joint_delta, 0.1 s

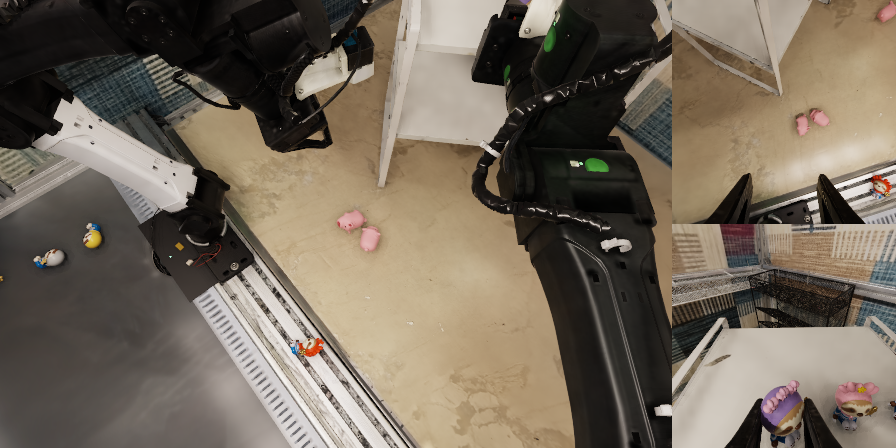R joints 49 101 99 -7 6 2, 384 103 384, 72 67 -16, 68 -74 -3, 30. L joints -42 55 75 -80 -13 -20, 175 202 259, 49 -14 -86, -31 -95 -2, 44. Camera -22 -80 700, 27 33 -91, 78 -63 0

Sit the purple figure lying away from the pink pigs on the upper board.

R502522504516503498496 L496492505508505504500
